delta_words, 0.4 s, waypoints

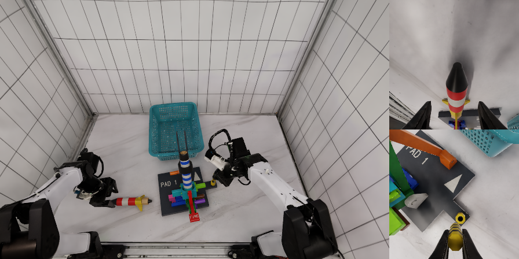R 93 766 397, -46 85 24, 58 8 81, 15. L -335 823 321, 31 95 0, 0 1 100, 55. Camera 886, 0 76 65, 100 0 0

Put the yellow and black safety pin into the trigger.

R right 14 down 3 near 36 tipnear 12 cw 11 tipleft 2 close 15 L right 0 tipaway 0 open 1
